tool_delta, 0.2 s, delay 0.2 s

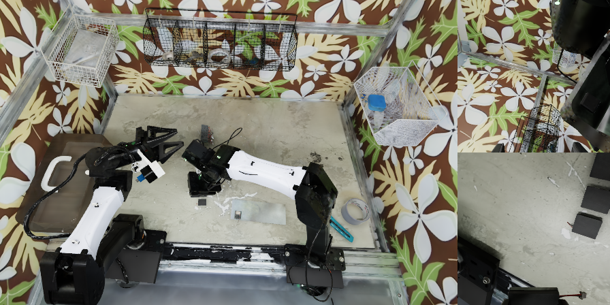R -97 789 325, -40 91 -5, 90 41 18, 28. L -133 554 384, 95 -19 25, 24 96 -16, 43. Camera 926, 1 85 52, 100 -2 0

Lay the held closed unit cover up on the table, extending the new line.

R480541588456502519487 L497505499498500495501
